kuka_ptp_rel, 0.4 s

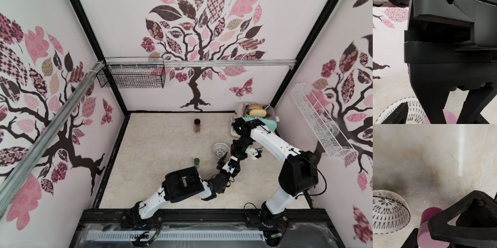R joints 18 98 82 -78 -14 117, 265 -172 136, -14 21 -97, -98 14 17, 34. L joints -71 131 61 78 -42 10, 269 -166 137, 86 -50 10, -49 -87 -10, 63. Camera -124 72 885, 65 1 -76, 0 -100 -2

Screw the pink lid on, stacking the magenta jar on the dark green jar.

R: PTP_REL {A1 0.16, A2 0.19, A3 0.32, A4 -0.16, A5 -0.08, A6 0.18}
R: GRIP(17.9)
L: PTP_REL {A1 -1.35, A2 -1.44, A3 -2.57, A4 1.51, A5 -1.46, A6 0.33}
L: GRIP(63.9)
